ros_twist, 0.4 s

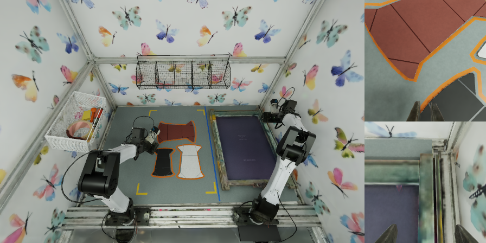R 560 -531 87, 67 1 -74, 1 -100 -1, 67. L 366 202 60, 51 -42 -75, -57 -82 7, 14. Camera -112 48 870, 63 0 -78, -1 -100 0

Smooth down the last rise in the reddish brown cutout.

right_twist: {linear: {x: 0.000, y: 0.000, z: 0.000}, angular: {x: 0.00, y: 0.00, z: 0.00}}
right_gripper: {position: 0.067}
left_twist: {linear: {x: 0.197, y: 0.065, z: -0.033}, angular: {x: -0.04, y: -0.01, z: -0.31}}
left_gripper: {position: 0.000}
